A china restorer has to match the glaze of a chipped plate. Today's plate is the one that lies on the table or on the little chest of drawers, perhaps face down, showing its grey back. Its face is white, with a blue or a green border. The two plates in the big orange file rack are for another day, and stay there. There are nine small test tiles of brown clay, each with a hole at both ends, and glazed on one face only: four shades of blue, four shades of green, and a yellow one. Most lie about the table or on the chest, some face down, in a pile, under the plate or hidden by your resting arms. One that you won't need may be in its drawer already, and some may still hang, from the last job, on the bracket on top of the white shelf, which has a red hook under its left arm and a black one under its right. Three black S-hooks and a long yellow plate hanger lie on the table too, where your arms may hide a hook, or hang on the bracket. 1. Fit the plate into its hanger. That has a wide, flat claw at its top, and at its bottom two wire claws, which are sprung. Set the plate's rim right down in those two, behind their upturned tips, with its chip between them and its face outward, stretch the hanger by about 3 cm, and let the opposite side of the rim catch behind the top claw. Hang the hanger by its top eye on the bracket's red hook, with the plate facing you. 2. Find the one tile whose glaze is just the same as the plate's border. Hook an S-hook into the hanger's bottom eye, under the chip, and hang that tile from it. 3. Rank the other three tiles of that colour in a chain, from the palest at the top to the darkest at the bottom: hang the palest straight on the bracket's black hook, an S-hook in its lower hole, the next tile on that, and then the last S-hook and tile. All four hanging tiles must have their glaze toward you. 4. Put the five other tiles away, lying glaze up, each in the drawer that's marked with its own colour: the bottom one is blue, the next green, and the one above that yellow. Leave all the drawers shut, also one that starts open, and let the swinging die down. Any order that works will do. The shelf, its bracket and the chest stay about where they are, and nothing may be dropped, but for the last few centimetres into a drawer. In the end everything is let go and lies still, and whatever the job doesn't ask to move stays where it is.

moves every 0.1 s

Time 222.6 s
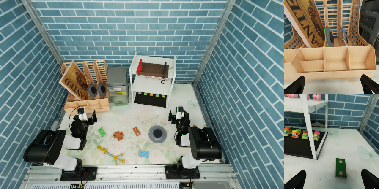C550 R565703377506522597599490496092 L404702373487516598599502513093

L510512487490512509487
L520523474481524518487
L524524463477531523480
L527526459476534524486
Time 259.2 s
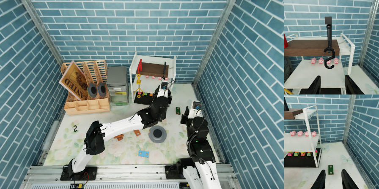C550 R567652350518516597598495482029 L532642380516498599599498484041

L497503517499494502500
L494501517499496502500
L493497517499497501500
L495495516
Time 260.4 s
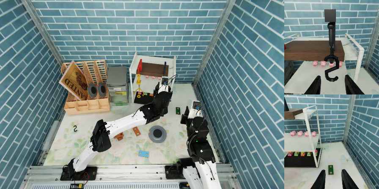C550 R567652350518516597598495482029 L531643387511499599599500489041

L498498505
L498498505500500499495
L498498505500500499495
L498498504500500499491
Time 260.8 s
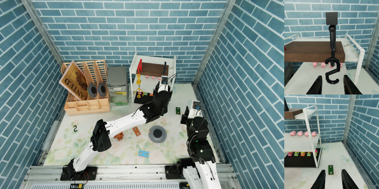C550 R567652350518516597598495482029 L531642388511499599599499489037

L499500502500500500491
L500501500500500500491
L501501499500500500491
L501501499500500500491
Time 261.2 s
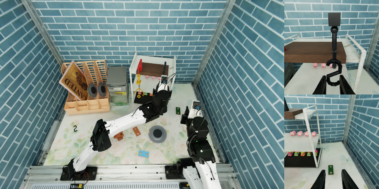C550 R567652350518516597598495482029 L531642389511499599599499489022

L501501499500500500491
L501501499500500500491
L501501499500500500495
L501501499500500500495
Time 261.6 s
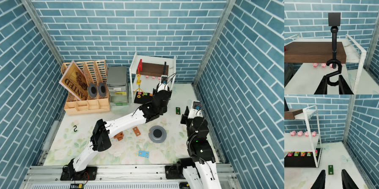C550 R567652350518516597598495482029 L531642389511499599599499489020

L500501500500500500495
L500501500500500500506
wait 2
L500499499
L500497499
L500494498
L500492498
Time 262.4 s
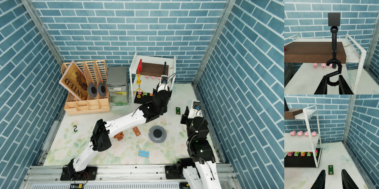C550 R567652350518516597598495482029 L531642389511499599599499489020

L500492498
L499493498
L499495498
L499496498
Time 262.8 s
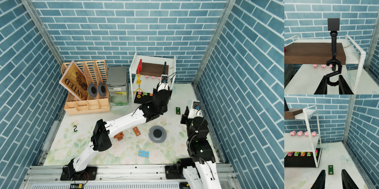C550 R567652350518516597598495482029 L531641389511499599599500489020

L499495497
L499494495
L499493494
L500491494
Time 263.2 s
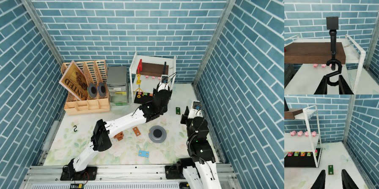C550 R567652350518516597598495482029 L531641388511500599599500489020

L500491494
L499491495
L498493494
L497493493
L497493490
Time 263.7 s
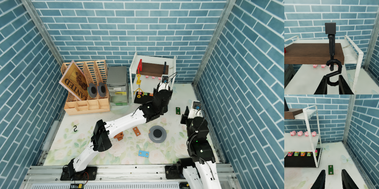C550 R567652350518516597598495482029 L531640387511499599599500489020

L496493487
L495492486
L493487485
L494487484
